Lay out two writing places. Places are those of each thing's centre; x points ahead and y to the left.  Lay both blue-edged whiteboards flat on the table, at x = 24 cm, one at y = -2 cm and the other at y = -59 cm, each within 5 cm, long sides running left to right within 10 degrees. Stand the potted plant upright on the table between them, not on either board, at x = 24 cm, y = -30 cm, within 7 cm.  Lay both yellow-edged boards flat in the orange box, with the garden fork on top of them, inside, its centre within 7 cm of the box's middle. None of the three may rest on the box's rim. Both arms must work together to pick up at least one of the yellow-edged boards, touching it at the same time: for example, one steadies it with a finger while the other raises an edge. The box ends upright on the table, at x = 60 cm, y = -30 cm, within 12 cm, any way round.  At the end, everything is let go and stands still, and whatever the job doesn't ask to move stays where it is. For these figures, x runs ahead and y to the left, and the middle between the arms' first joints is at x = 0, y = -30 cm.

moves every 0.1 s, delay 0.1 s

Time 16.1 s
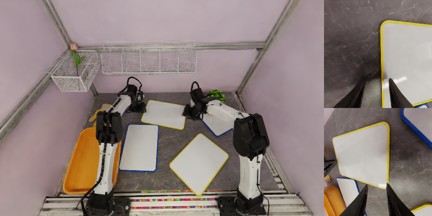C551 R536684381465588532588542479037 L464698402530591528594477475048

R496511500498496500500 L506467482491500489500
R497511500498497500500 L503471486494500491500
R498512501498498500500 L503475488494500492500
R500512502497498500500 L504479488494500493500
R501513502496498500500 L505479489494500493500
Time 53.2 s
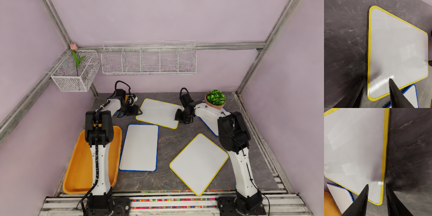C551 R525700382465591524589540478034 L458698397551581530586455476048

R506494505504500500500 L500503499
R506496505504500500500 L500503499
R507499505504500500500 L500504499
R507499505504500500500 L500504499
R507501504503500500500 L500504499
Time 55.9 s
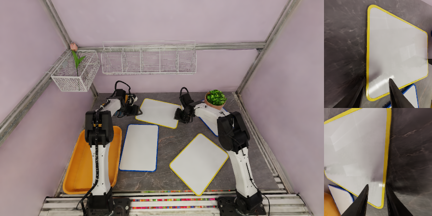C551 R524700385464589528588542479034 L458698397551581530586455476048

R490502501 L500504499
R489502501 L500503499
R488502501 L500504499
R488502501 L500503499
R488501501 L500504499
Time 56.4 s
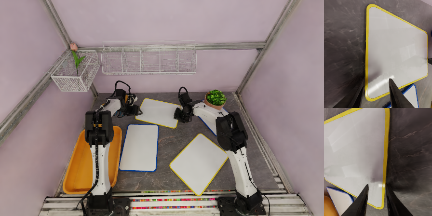C551 R524700385467590527589539477034 L458698397551581530586455476048

R488501501 L500504499
R488501501501499503500 L500503499
R488501501501499503500 L500503499
R488501501501498503500 L500504499
R488501501501498503500 L500504499
R488501501501498503500 L500503499
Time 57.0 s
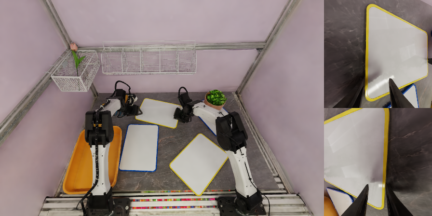C551 R524700386468591527589539477034 L458698397551581530586455476048

R488501501501498503500 L500503499
R488501501501498503500 L500504499
R488501501502498503500 L500503499
R488501501502498503500 L500503499
R488501501502498503500 L500504499
R488501501502498503500 L500504499
R488499501501498503500 L500504499
R488497501501498503500 L500503499
R488496501502498503500 L500504499
R488494501502498503500 L500504499
R487492501502498503500 L500503499
R487489501502498503500 L500503499
R487486501502498503500 L500504499
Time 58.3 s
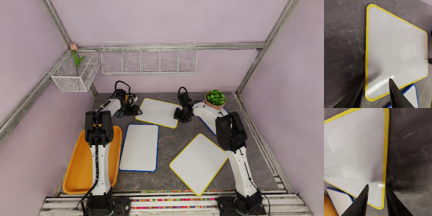C551 R524700386468591527589538477034 L458698397551581530586455476048

R487484501502498503500 L500504499
R487484501502498504500 L500503499
R487484501502498504500 L500504499
R487484501502498504500 L500503499
R487484501502498504500 L500503499
R487484501502498504500 L500504499
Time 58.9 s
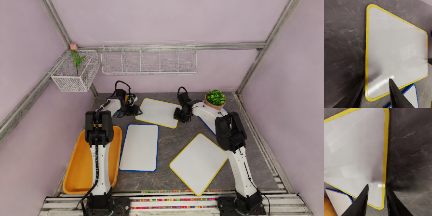C551 R524700386469591527590537477034 L458698397551581530586455476048

R487484501502498505500 L500503499
R488484502502498505500 L500504499
R489484504503498505500 L500503499
R489485505503498505500 L501503498
R490486505504498505500 L501503498
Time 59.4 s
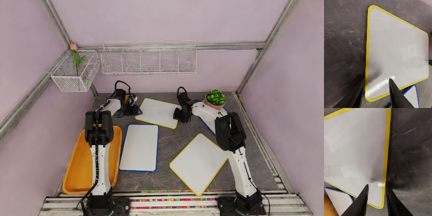C551 R523699385469592525590536476034 L458698397550581531586456475048

R490487505504499504500 L501503498
R492489504503499504500 L502504497
R493489504503499504500 L502503496
R493490505503499503500 L502503496
R494490505503499502500 L503504495
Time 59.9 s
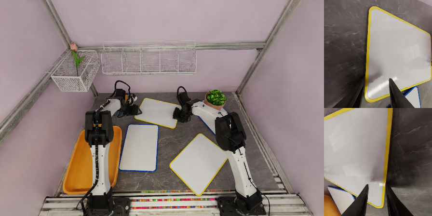C551 R522699385467591525589538477034 L457698398548581533587458475048

R496491504503499502500 L504504494
R497493503503500501500 L505503493497500500500
R498495502 L506503493497500499500
R498495502 L506503492497500499500
R499495501 L506503492496500499500
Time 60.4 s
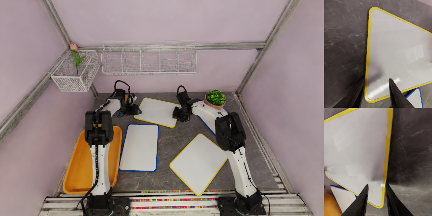C551 R521697386466590526589540477034 L456698399547582534588459476048

R499496501 L506503492496501499500
R499496500 L507503491496501499500
L507503491496501498500
L507503491496501498500
R500503499 L508503491496501498500
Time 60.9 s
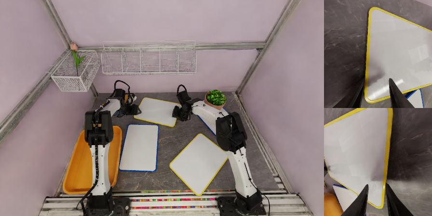C551 R521695386466590528589541478034 L456698399547582534588460476048

R501504499 L508503490495501498500
R501504499 L508503490495501498500
R501504499 L508503490495501498500
R501504499 L508503491496501498500
R500500499500500504500 L509503493496501498500
R500497499501500508500 L510503496496501498500
R498491499502500515500 L510503495495501498500
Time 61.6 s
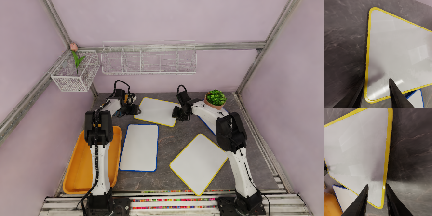C551 R520697385464589529588542479034 L456698399546582535588460476048

R497483502504499520500 L510503495495501498500
R499475507506500524500 L511503493496501497500
R500470511507501526500 L512503492496501497500
R500468512508501527500 L512503492496502497500
R499467512508500528500 L512503492496502497500
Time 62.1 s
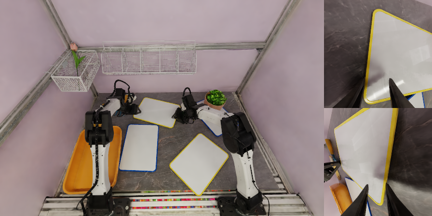C551 R519693383445577532576562480034 L455698400545582535589461476048

R498468511508500528500 L512503492496502497500
R498468511508499528500 L512503492496502497500
R496469509508499528500 L512502492496502497500
R495470508509499529500 L512502492496502497500
R499476506507499526500 L512502492496502497500
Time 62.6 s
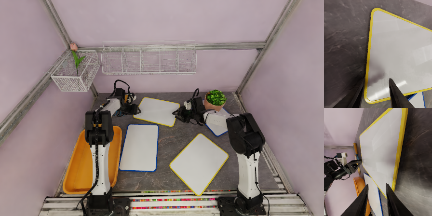C551 R515682384421549536549587490034 L455698400545582535589461477048

R513491507503503521500 L512502492496502497500
R521504511499506514485 L512502492496502497500
R524514513497508509485 L512502492496502497500
R528525516494509503481 L512502492496502497500
R530537516492510499488 L512502492496502497500
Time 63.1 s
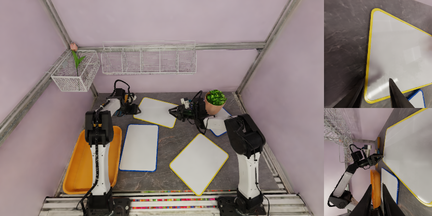C551 R510671382409522534525597503013 L455698400545582535589461476048

R530544515489511496487 L512502492496502497500
R530548514488511495494 L512502492496502497500
R530548514487511494500 L512502492496502497500
R530546515487511494500 L511502492496502497500
R530546515487511493500 L512502492496502497500
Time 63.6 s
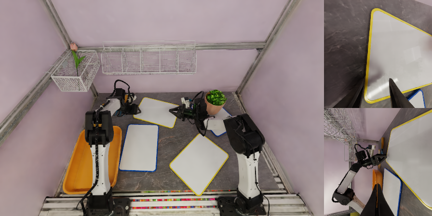C551 R510670382408519534522597505000 L455698400545582535589461476048

R530547515487511493500 L507491493496502497500
R526543513487510493500 L503480494496502497500
R517532507490508494500 L503480494496502497500
R506508502494504496500 L500469496497502497500
R501488499497501498500 L495459500500501497500
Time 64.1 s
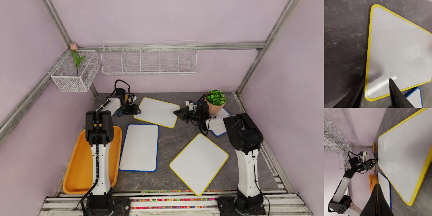C551 R519682386413528540527596492000 L456698398546584529589459479048

R499473499 L492449504502501497500
R498458500 L491441507505501497500
R497454502505499501500 L492448509507501497500
R496456504507499502500 L492459508507501498500
R496466504507499501500 L493469506506500498500
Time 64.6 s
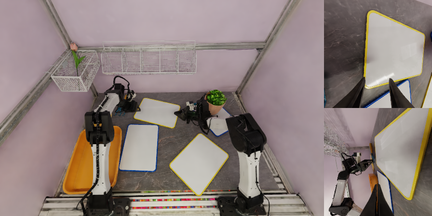C551 R519679385414532539529595487000 L455691397547585525588458479048

R496474503505499501500 L494469508507500498500
R496475503505499501500 L494468511509500498500
R496473503506499501500 L494468512510500498500
R497474503506499502500 L494470512509500498500
R498479502505499501500 L496473510508500499500
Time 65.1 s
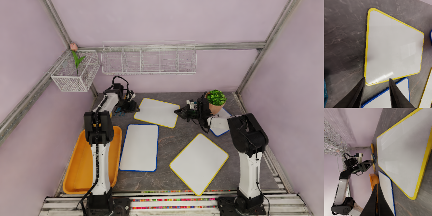C551 R519675386414531540529595489000 L454690397548584525588456480048

R498489501503499501500 L499475508507501499500
L501482504505501500500
R499504498 L502487502503501500500
R499505498 L501492501
R499504498 L501498501
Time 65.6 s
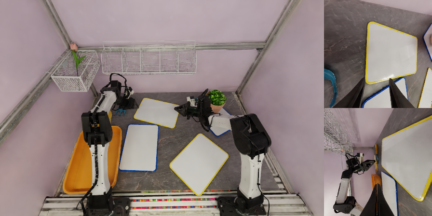C551 R519671387413529541528596492000 L454683399548582530587457476048

R499504498
R499504498 L501502499
R499504498 L501502499
R499504499 L501502499
R500504499 L500502499
R500504499 L500502499
R500504499 L500502499
R500504500 L501502499
R500504500 L500502499
R500504499
R501510499496504493514 L500504500
R503516498493507486508 L500506500
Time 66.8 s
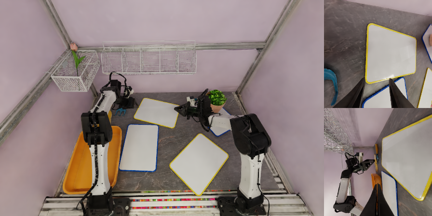C551 R519672387413529541528596492003 L454683399549582530587457476048

R505521497491509479515 L500507500
R507517498491509475508 L500509500
R509509501493508473518 L500510500
R511504502495506471512 L500512499500501500500
R513505499494505470511 L500514499
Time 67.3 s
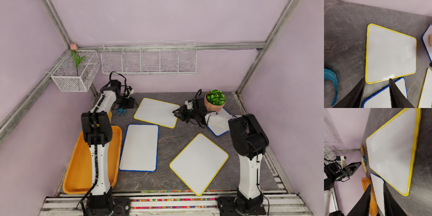C551 R518682385428556541552583478029 L454683399548582530587457476048

R515509496493503470505 L501514499
R515509495494502477500 L501512500
R515515493493501477500 L501512500
R515521493492501478500 L501512499
R512521494492500478500 L501513498
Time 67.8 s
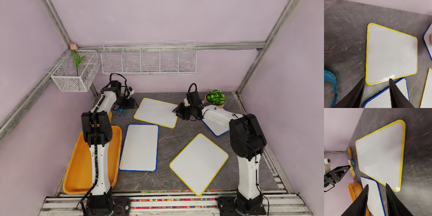C551 R520682385445574539571566476034 L454685400549582530587458475048

R511521493492499479500 L501513498
R512520493492499479500 L501512499
R513519493492499479500 L500511500
R513516493493499482500 L500511499
R512513492494499486500 L500512499
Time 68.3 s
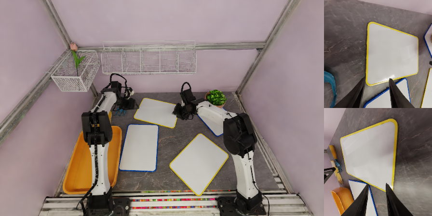C551 R520687385459585533583550475034 L454686400549582530587458475048

R512510492495500490500 L501511498
R510507495496501493500 L501510499
R508505497498501495500 L501510499
R507503499498501496500 L500510498
R506503498498501496500 L500509499
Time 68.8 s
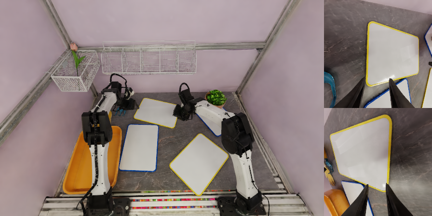C551 R521689383464588530586544475034 L454687399549582530587457476048

R505503499498501497500 L500506499
R504502499 L501503501
R503502499 L500503500
L500503499
L500503499
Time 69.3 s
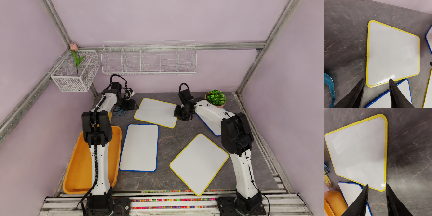C551 R523689383466590529587541473034 L454688399549582530587458475048

L501503499
L500503499
L500502499
L500502499
L501502499
L500502499
L500502499
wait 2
R499508502 L500510498500503500500
R500515503 L499517497500504500500
R500517503501499500500 L500518497500504500500
R500519501 L500519499
R501519498 L499516501
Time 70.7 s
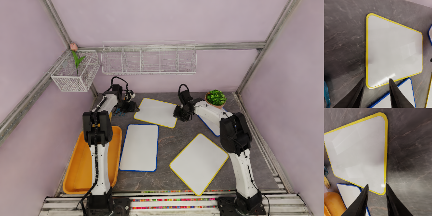C551 R522693384466589530587542474034 L454693397550582527586457473048

R501517498 L499513502
R501516498 L499511503
R501515499 L498510503
R501514498 L499510503
R501514497 L499511502
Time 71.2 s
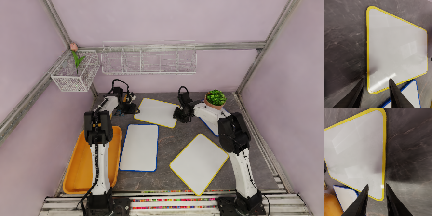C551 R522696384466589530587542475034 L454696398550582528586457472048

R501515497 L498511501
R502513497 L499509501
R502512497 L499507501
R502510497 L498505502
R501508497 L498505501
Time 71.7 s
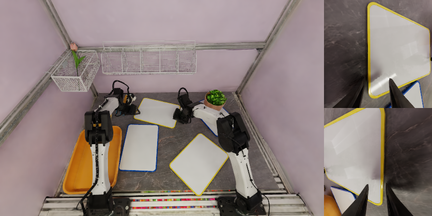C551 R522699384466589530587542475034 L454698398550582528586457471048

R502508496 L498505501
R502507496 L498505500
R502507496 L498505500
R501505497 L498505500
R501504498 L498505500
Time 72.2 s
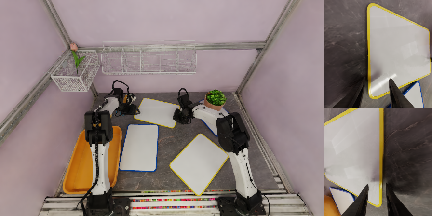C551 R522700384466589530587542475034 L455698398550582528586457471048

R501504498 L498505500
R501504497 L498504499
R501504497 L499504499
R502504497 L499504500
R502504497 L498504500
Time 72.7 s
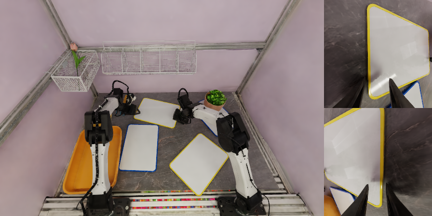C551 R522700384466589531587542475034 L454698398551581529585457471048

R501504497 L499504500
R502504497 L499504500
R502504497 L498504499
R499503497 L501504498
R498503498 L503504498
R496503499 L505505497
R495502500 L506506497
R494503501 L505507496
R492502502 L506508495
R490502501 L506509494497499501500
R490502501 L506510493497499501500
R489502500 L506510493496499501500
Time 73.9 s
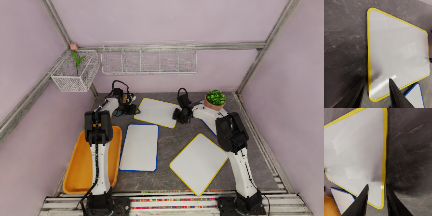C551 R521700385466589531587542476034 L455698399552580530585457470048

R489502500 L506510492496499501500
R488502500 L506510492496499502500
R487502500 L506510492496500502500
R486502500 L506510492496500502500
R486502499 L506511491496500502500
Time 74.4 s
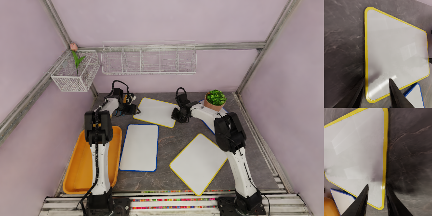C551 R519700386467589531588541475034 L455698399552580531585457470048

R487502499 L506510492496500502500
R487502499 L506510491496500502500
R487502499 L506510492496500502500
R487502499 L506510491496500502500
R487502499 L506510491496500502500
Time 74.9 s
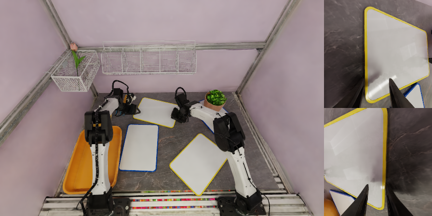C551 R519700386468590530588540474034 L455698399552580531585457470048

R488502499 L506510491496500502500
R488501499 L506511491496500502500
R488501498 L506510491496500502500
R488502498 L506510491496500501500
R488501499 L506510491496500502500
R488501498500498503500 L506510491496500502500
R488501498500498503500 L506510491496500502500
R488502498 L506510491496500502500
R488501498 L506510491496500502500
R487500499500498502500 L506510491496500502500
R486499499 L506510491496500502500
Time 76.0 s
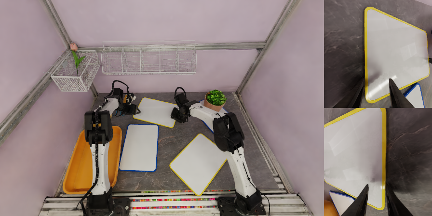C551 R519700386469590530588539473034 L455698400551580531585457470048

R485497499500498503500 L506510491496500501500
R484495499500498503500 L506510491496500501500
R485493499501498504500 L506510491496500502500
R485490499501498504500 L506510491496500502500
R485488499501498504500 L506510491496500501500
